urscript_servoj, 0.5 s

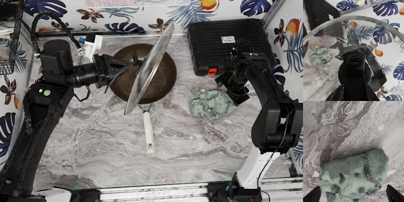R joints -3 116 94 -69 0 57, 380 -329 77, -2 1 -100, -87 -48 1, 92. L joints -14 85 84 -23 54 -57, 357 72 369, 33 -91 -25, -14 -30 94, 31. Camera 13 16 917, 39 -3 -92, -5 -100 1
servoj([-0.0580, 2.0193, 1.6364, -1.1999, -0.0031, 0.9987]) # right
rq_move(3) # right
servoj([-0.2508, 1.4841, 1.4698, -0.3955, 0.9394, -1.0010]) # left
rq_move(169) # left

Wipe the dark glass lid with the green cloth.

servoj([-0.0586, 1.9944, 1.6149, -1.1829, -0.0116, 0.9999]) # right
rq_move(0) # right
rq_move(255) # left
